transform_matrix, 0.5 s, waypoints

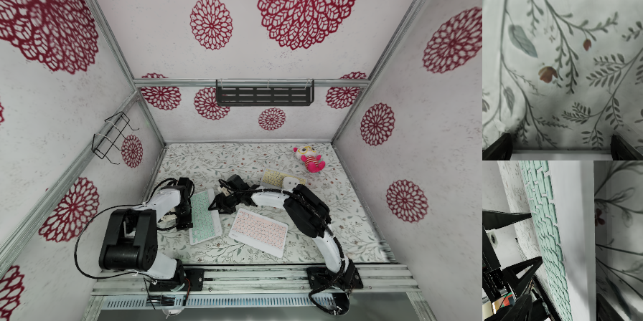R 269 182 40, -20 82 -54, 1 -55 -84, 50. L 236 319 14, -3 13 -99, 97 26 1, 85. Camera -57 60 798, 64 -1 -77, -1 -100 0
right matrix: 0.979 0.013 -0.203 0.269 0.177 -0.546 0.819 0.182 -0.101 -0.838 -0.537 0.040; gripper: 0.050
left matrix: -0.260 0.965 -0.027 0.236 0.957 0.262 0.126 0.319 0.129 0.007 -0.992 0.014; gripper: 0.085

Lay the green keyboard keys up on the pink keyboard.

right matrix: 0.964 0.092 -0.249 0.254 0.264 -0.421 0.868 0.203 -0.025 -0.902 -0.430 0.073
left matrix: -0.270 0.963 -0.015 0.239 0.962 0.270 0.042 0.303 0.044 -0.003 -0.999 0.008
